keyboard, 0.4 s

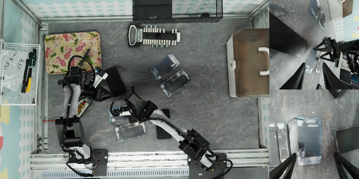R -29 1414 33, -42 91 -1, -20 -9 98, 92. L -126 1360 105, 82 57 -10, 50 -78 -38, 43. Camera 1457, 0 100 9, 100 0 0

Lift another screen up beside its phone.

L> a2 f2 s1 k1 q1
